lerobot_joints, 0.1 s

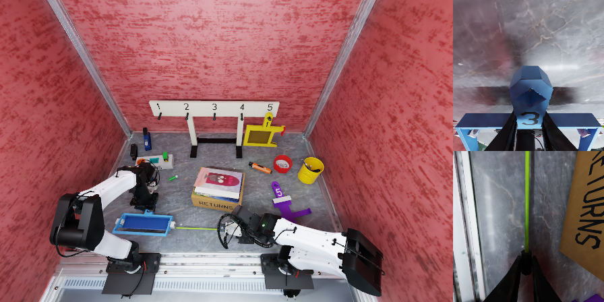R joints 60 59 27 -33 2 -31, 118 -113 52, 24 33 -91, 97 -3 24, 15. L joints -5 87 52 -63 1 -3, 203 284 55, -16 1 -99, -5 -100 0, 34. Camera -125 -63 881, 63 0 -77, 1 -100 0
{"right_j1.pos": 60.3, "right_j2.pos": 59.4, "right_j3.pos": 27.5, "right_j4.pos": -33.1, "right_j5.pos": 1.7, "right_j6.pos": -30.8, "right_grip.pos": 16, "left_j1.pos": -5.3, "left_j2.pos": 87.3, "left_j3.pos": 51.9, "left_j4.pos": -62.9, "left_j5.pos": 0.8, "left_j6.pos": -3.1, "left_grip.pos": 36}

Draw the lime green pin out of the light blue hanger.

{"right_j1.pos": 58.6, "right_j2.pos": 56.1, "right_j3.pos": 25.9, "right_j4.pos": -34.4, "right_j5.pos": 2.1, "right_j6.pos": -32.9, "right_grip.pos": 0, "left_j1.pos": -5.3, "left_j2.pos": 87.3, "left_j3.pos": 51.9, "left_j4.pos": -62.9, "left_j5.pos": 0.8, "left_j6.pos": -3.1, "left_grip.pos": 0}
